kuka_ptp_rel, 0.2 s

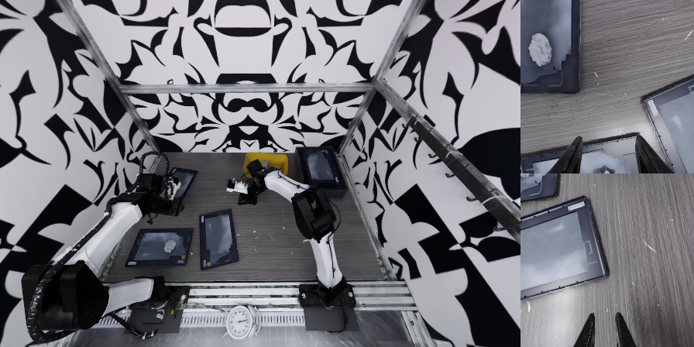R joints 32 125 98 -43 -35 -48, 364 31 67, -9 63 -77, 99 -3 -14, 20. L joints 0 76 56 -44 3 11, 309 296 118, 40 -6 -92, -19 -98 -1, 50. Camera -49 -55 801, 62 -1 -78, -1 -100 1

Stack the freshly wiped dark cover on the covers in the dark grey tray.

R: PTP_REL {A1 2.13, A2 4.73, A3 7.32, A4 -4.32, A5 -0.45, A6 -1.53}
R: GRIP(20.5)
L: PTP_REL {A1 4.14, A2 -1.06, A3 -0.14, A4 -4.01, A5 0.38, A6 3.34}
L: GRIP(51.7)
